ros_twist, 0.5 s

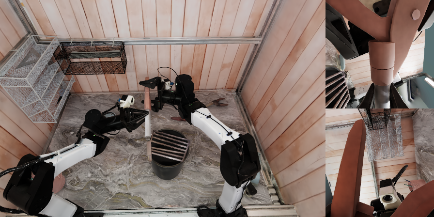R 418 17 339, 30 95 -6, -19 -1 -98, 93. L 312 5 323, 16 -97 17, -15 14 98, 21. Camera -120 -57 884, 64 -1 -77, -2 -100 -1

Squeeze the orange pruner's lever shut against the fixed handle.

right_twist: {linear: {x: 0.027, y: 0.001, z: 0.004}, angular: {x: 0.00, y: 0.01, z: 0.01}}
right_gripper: {position: 0.093}
left_twist: {linear: {x: 0.001, y: 0.001, z: 0.000}, angular: {x: -0.01, y: 0.00, z: 0.01}}
left_gripper: {position: 0.000}
